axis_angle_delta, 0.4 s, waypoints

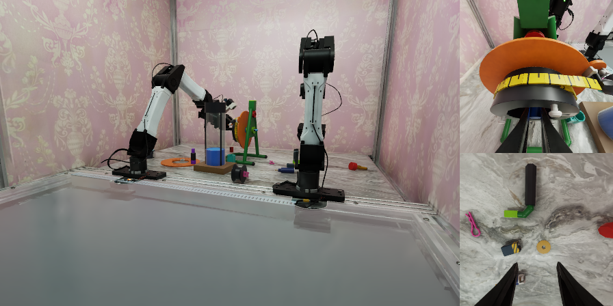R 324 -287 96, 29 1 -96, -2 -100 -2, 56. L 397 56 153, -7 -93 -36, -100 8 -1, 16. Camera -796 -343 273, 92 33 -19, 34 -94 0

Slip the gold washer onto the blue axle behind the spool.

right position: -1.6 -1.4 -2.9; rotation: -0.19 0.96 0.18 5.5; gripper: 5.6
left position: 0.2 0.0 0.1; rotation: -0.14 -0.99 0.02 1.0; gripper: 0.0
